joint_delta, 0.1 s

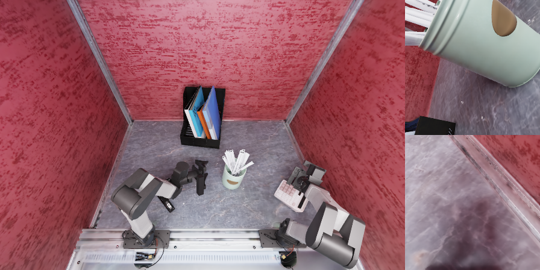R joints -30 71 27 -5 2 4, 239 -449 33, 54 -36 -76, -57 -82 -1, 66. L joints -33 99 28 52 31 69, 323 35 75, 40 -87 -29, -57 1 -82, 70. Camera -103 61 880, 63 -1 -77, 0 -100 1

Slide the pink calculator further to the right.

R495519503475517518501 L495587547562594630501
